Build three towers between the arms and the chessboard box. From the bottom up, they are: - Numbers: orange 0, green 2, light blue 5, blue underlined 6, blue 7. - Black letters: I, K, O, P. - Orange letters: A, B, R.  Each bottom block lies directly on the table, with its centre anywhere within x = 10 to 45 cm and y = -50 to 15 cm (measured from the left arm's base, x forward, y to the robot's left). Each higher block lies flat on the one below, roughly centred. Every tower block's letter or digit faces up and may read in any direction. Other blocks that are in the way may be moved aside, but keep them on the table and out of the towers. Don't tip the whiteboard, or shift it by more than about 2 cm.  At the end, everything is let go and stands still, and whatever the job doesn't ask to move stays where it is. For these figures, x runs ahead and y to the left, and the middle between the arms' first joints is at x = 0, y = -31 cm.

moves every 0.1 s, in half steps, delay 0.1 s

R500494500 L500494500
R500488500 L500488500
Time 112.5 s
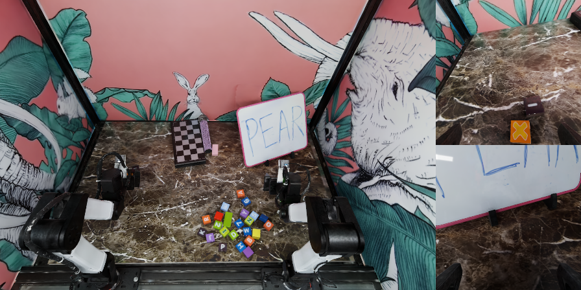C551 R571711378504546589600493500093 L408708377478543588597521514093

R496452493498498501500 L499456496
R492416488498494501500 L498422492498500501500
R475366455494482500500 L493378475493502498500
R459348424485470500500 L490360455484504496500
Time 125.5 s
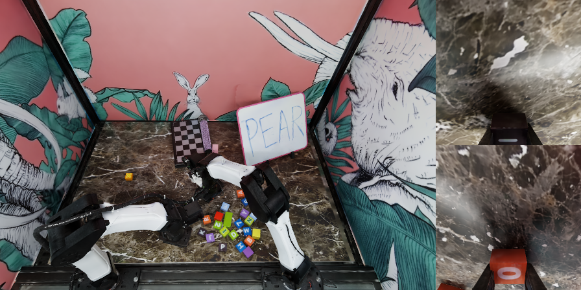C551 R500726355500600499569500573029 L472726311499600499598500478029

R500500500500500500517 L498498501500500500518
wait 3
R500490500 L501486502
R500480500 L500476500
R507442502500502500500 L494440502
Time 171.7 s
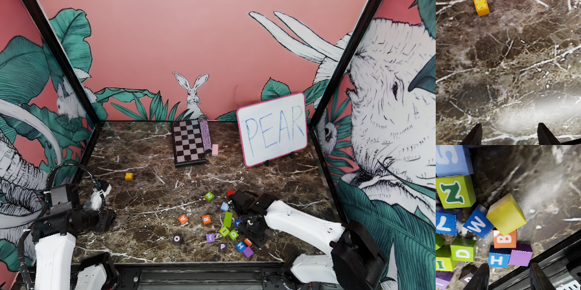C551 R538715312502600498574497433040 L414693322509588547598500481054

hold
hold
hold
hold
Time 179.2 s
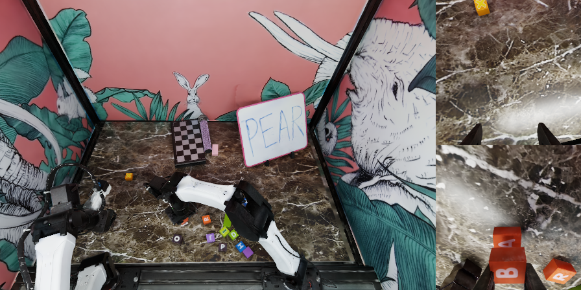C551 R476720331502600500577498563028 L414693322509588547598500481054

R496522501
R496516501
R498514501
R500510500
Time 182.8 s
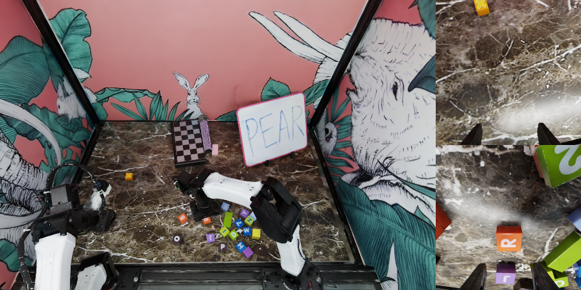C551 R497717332503600498595498532045 L414693322509588547598500481054

R498484509504504505500
R500484506503502503500
R497484505
R499486504
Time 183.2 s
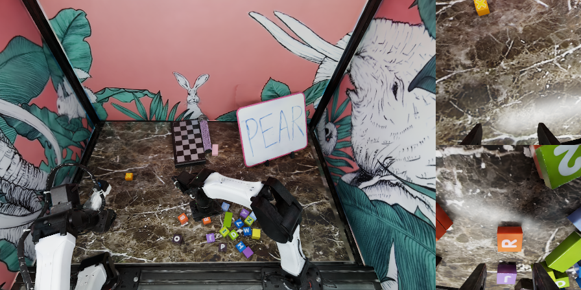C551 R497716332502600498595498532045 L414693322509588547598500481054

R499490504
R501494504
R501498504
hold
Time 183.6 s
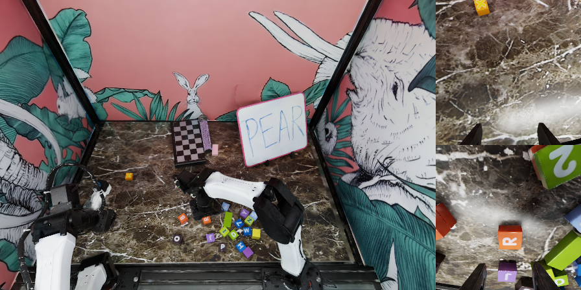C551 R497715332501600499595499531045 L414693322509588547598500481054

hold
hold
R501512502500502500500
R501526504
R501540504
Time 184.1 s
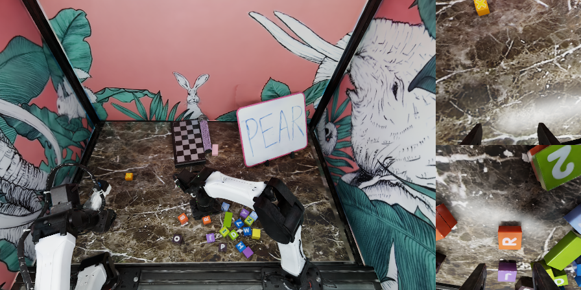C551 R497715333501600500595499531045 L414693322509588547598500481054

R502554501
R503560497
R503560497
R501558498
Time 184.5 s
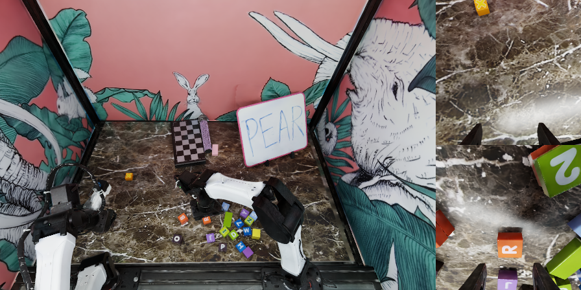C551 R497718333499600501595500530045 L414693322509588547598500481054

R503554497
R505550495
R507546494
R507542494
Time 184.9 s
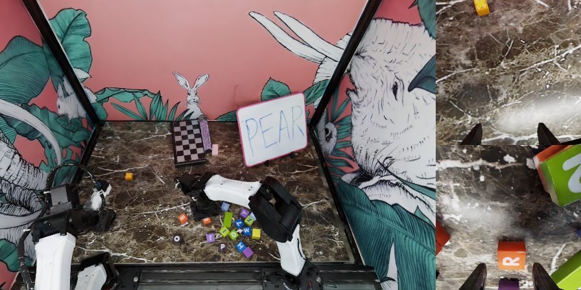C551 R496721334499600501595501530045 L414693322509588547598500481054

R507538494496500495500
R509536494496500495500
R510534491496500495500
R510534491496500493500
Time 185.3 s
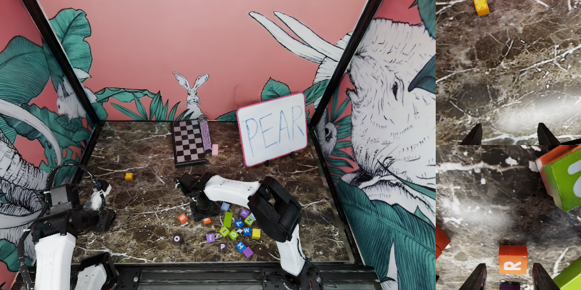C551 R496722334498600502595501530045 L414693322509588547598500481054

R510532491496500493500
R509528494496500495500
R505518495
R501506498
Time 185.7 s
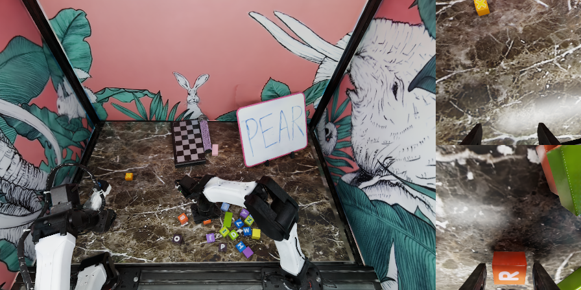C551 R497726333501600500595499530045 L414693322509588547598500481054

hold
hold
hold
hold
R500500500500500500473
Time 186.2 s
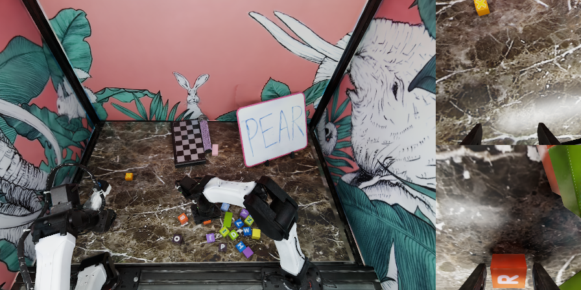C551 R497726333501600500595499530045 L414693322509588547598500481054

R500498500500500500473
R500500500500500500486
R500498500500500500491
R500500500500500500491
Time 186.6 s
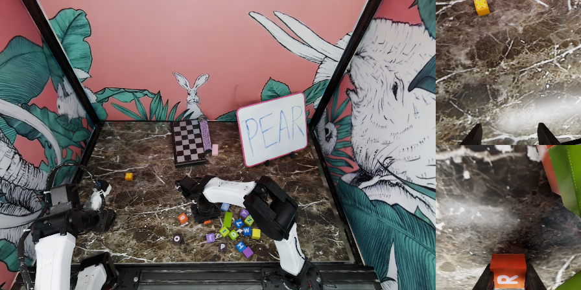C551 R497726333501600500595499530028 L414693322509588547598500481054

R500500500500500500491
R500488500
R500478500
R492438500500496500490
R482398501500492500490
R444376501502476501490
R417374492502458501490
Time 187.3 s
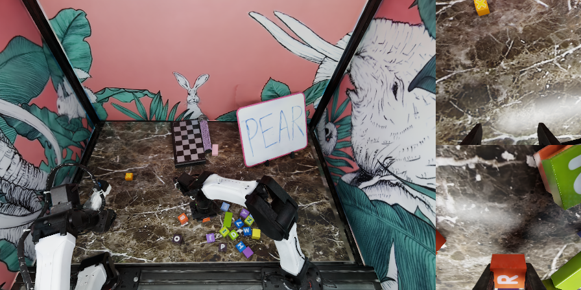C551 R495719334501600500595499531028 L414693322509588547598500481054

R405416478499444496490
R410470473495436489490
R451522474493450483490
R480538481493462483490
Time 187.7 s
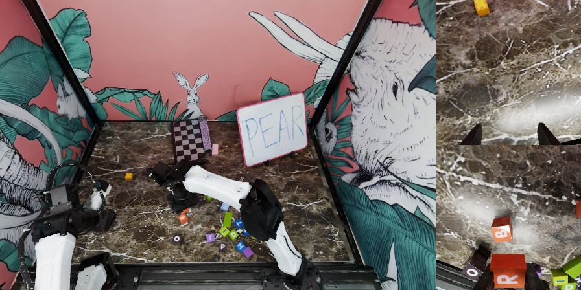C551 R475706334495600503585503552028 L414693322509588547598500481054

R502528485495478489490
R498512494499486496490
R495500497500490500490
R495498497500492500490
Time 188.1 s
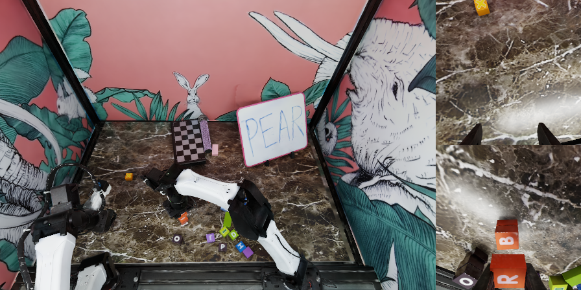C551 R475711332501600500580499560029 L414693322509588547598500481054

R495498497500492500490
R495498497500494500490
R495498497500494500490
R495498497500494500490
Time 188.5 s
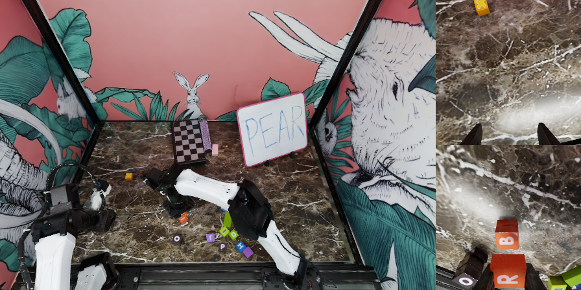C551 R475711332501600500579499561029 L414693322509588547598500481054

R497498497
R497498497
hold
hold
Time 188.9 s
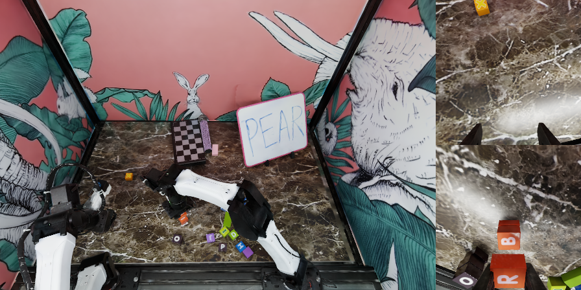C551 R474711332501600500578499563029 L414693322509588547598500481054

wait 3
R502508501
R502516501
R502524501
R502530501
R502536501
